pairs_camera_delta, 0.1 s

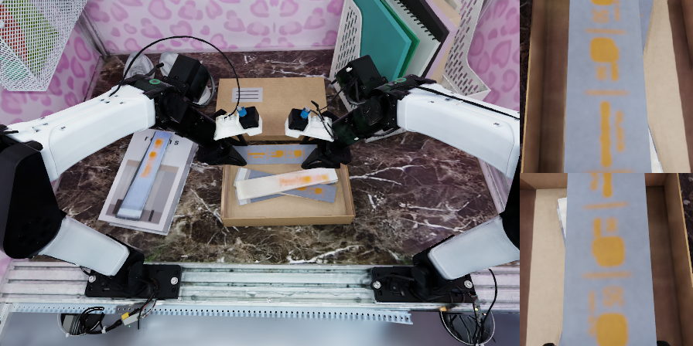R 102 -40 678, -61 38 70, 2 -87 49, 50. L -40 -44 678, 68 37 63, -3 87 -48, 44. Camera 713, -4 -49 -87

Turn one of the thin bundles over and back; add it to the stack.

R: position x=+1 y=+1 z=+0 rotation rx=-0.2 ry=+0.5 rz=-0.1 grip=-25 | L: position x=-1 y=+1 z=+2 rotation rx=+0.0 ry=-0.5 rz=+0.2 grip=-10
